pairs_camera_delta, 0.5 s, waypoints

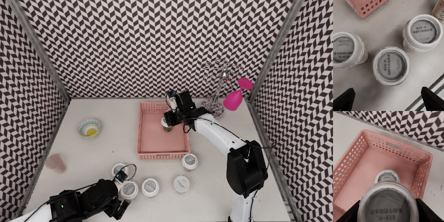R 32 20 917, -32 0 95, 89 -35 30, 73. L -184 325 747, 33 17 93, 79 49 -37, 92. Camera 884, 1 -65 -76

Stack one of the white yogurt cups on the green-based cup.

R: position x=-19 y=-23 z=+25 rotation rx=-0.6 ry=+0.2 rz=-0.2 grip=-4 | L: position x=+27 y=+1 z=+36 rotation rx=+0.5 ry=+2.6 rz=-0.2 grip=+1
